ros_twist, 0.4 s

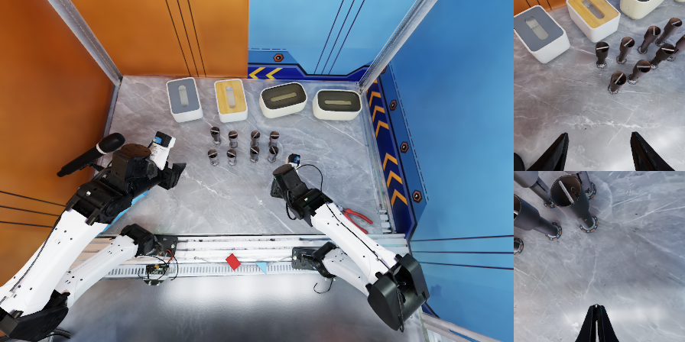R 251 -140 95, 51 17 -84, -1 -98 -20, 4. L 242 206 215, 66 -24 -71, -34 -94 1, 60. Camera 15 -35 849, 34 -2 -94, 9 -99 5

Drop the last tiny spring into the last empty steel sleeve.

right_twist: {linear: {x: 0.125, y: 0.132, z: 0.069}, angular: {x: -0.16, y: -0.78, z: 0.51}}
right_gripper: {position: 0.000}
left_twist: {linear: {x: 0.000, y: 0.000, z: 0.000}, angular: {x: 0.00, y: 0.00, z: 0.00}}
left_gripper: {position: 0.060}
